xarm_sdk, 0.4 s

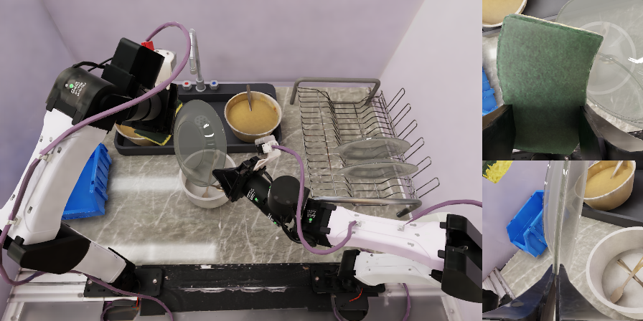R 202 41 276, 72 70 -1, 60 -62 -50, 4. L 285 174 359, 65 -6 -76, -20 -98 -9, 53. Camera -121 9 860, 51 -3 -86, -2 -100 2
right.set_servo_cartesian([202.0, 41.3, 276.5, -90.6, -59.7, -45.2])
right.set_gripper_position(43)
left.set_servo_cartesian([284.8, 174.4, 358.5, -173.4, -40.3, -15.7])
left.set_gripper_position(536)

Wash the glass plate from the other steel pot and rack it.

right.set_servo_cartesian([198.6, 43.3, 273.9, -89.9, -27.3, -44.4])
right.set_gripper_position(0)
left.set_servo_cartesian([283.7, 128.2, 360.4, -175.1, -40.4, -11.5])
left.set_gripper_position(308)
